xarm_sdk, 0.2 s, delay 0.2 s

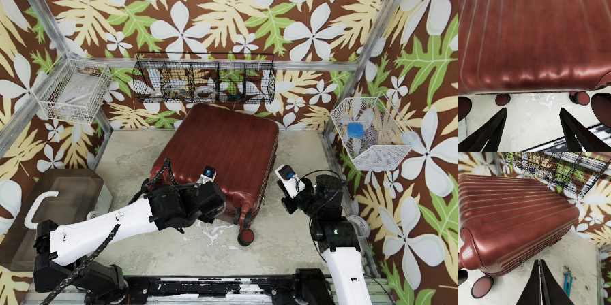R 267 -224 263, 78 45 -44, 58 -77 25, 1. L 223 24 234, 61 -11 -79, -36 -92 -15, 75. Camera -110 -55 899, 62 0 -79, 0 -100 1
right.set_servo_cartesian([267.5, -223.8, 262.6, 150.6, -59.8, 63.0])
right.set_gripper_position(9)
left.set_servo_cartesian([223.4, 24.2, 234.0, -169.5, -36.8, -27.7])
left.set_gripper_position(702)

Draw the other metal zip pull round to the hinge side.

right.set_servo_cartesian([258.0, -227.3, 234.1, 146.1, -69.7, 76.0])
right.set_gripper_position(149)
left.set_servo_cartesian([194.1, -34.9, 259.7, -177.8, -45.6, -18.9])
left.set_gripper_position(706)
